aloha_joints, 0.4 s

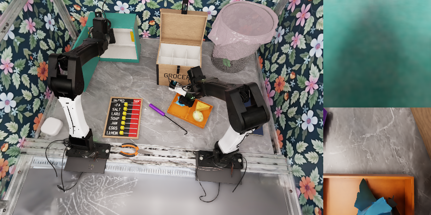R joints 24 95 49 -23 -19 -41, 289 -119 30, 17 42 -89, 93 -37 0, 24. L joints -5 115 87 -2 -17 -11, 582 305 175, 84 22 -49, 25 -97 -1, 55. Camera -197 -49 878, 46 3 -89, 7 -100 0
[-0.090, 1.999, 1.514, -0.039, -0.291, -0.188, 0.59, 0.412, 1.651, 0.861, -0.408, -0.333, -0.708, 0.25]

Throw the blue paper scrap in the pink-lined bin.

[-0.090, 1.999, 1.514, -0.039, -0.291, -0.188, 0.78, 0.411, 1.568, 0.963, -0.592, -0.333, -0.704, 0.00]
